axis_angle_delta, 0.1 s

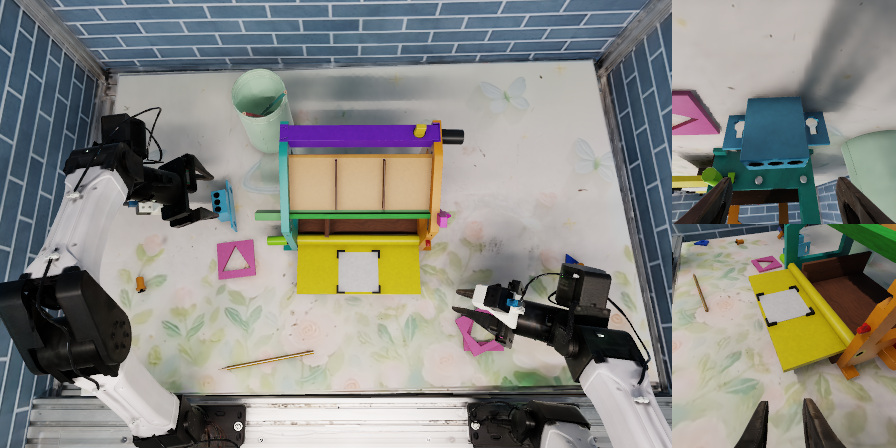R 213 -187 113, 30 83 -47, 94 -33 0, 24. L 424 281 84, 13 -49 -86, 99 16 5, 75. Camera 154 18 868, 26 2 -97, -1 -100 -2

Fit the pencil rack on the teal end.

right position: 0.0 0.0 0.0
left position: -0.3 -0.5 -2.9; rotation: -0.19 0.96 0.19 2.5; gripper: 7.5
